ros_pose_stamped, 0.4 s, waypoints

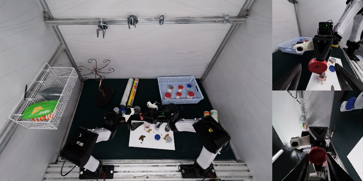R 277 24 179, -5 100 0, 0 0 -100, 42. L 277 40 177, 21 -98 -2, -98 -21 2, 85. Camera -83 62 905, 62 0 -78, -1 -100 -1
right_pose: {position: {x: 0.2767, y: 0.0236, z: 0.1789}, orientation: {x: -0.708, y: -0.015, z: 0.018, w: 0.706}}
right_gripper: {position: 0.0418}
left_pose: {position: {x: 0.2767, y: 0.0401, z: 0.1770}, orientation: {x: 0.559, y: -0.442, z: 0.543, w: 0.444}}
left_gripper: {position: 0.0851}

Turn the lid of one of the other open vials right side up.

right_pose: {position: {x: 0.2767, y: 0.0236, z: 0.1790}, orientation: {x: -0.708, y: -0.015, z: 0.018, w: 0.706}}
right_gripper: {position: 0.0315}
left_pose: {position: {x: 0.2768, y: 0.0403, z: 0.1789}, orientation: {x: 0.555, y: -0.444, z: 0.547, w: 0.442}}
left_gripper: {position: 0.0852}
